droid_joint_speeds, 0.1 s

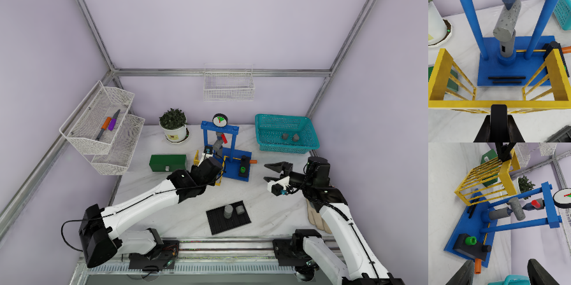R joints 0 48 39 -24 -53 -94, 243 -168 232, 51 79 -35, 52 5 86, 56. L joints -53 74 62 -38 -30 -27, 273 82 210, 74 -14 -66, -23 -97 -5, 14. Camera -117 57 869, 63 -1 -77, -1 -100 0

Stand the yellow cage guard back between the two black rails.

[0.00, 0.00, 0.00, 0.00, 0.00, 0.00, 0.39, 0.18, 0.23, -0.02, 0.36, 0.12, 0.16, 1.00]
